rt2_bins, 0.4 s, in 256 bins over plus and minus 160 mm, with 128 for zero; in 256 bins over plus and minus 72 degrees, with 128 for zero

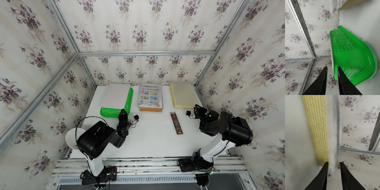R 384 -461 74, 97 -6 -25, 24 -5 97, 30. L 383 156 106, 99 7 -9, -9 3 -100, 23. Camera -40 43 786, 65 -6 -76, -10 -99 0

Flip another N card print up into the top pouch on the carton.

0 128 128 128 128 128 128 170 128 128 128 128 128 128 189
